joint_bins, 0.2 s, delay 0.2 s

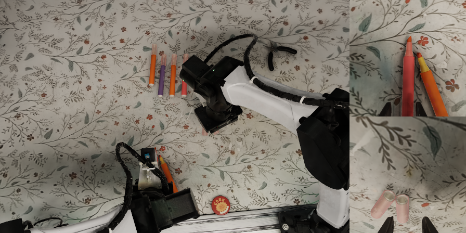R joints 38 119 84 -62 -1 16, 270 -81 34, -12 -6 -99, 39 -92 1, 30. L joints -76 83 35 -33 -31 -71, 138 98 35, 52 -2 -85, -4 -100 0, 29. Camera 50 46 849, 30 -2 -96, -9 -100 -1

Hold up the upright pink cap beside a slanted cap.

128 129 127 131 128 128 76 129 129 128 128 128 128 79
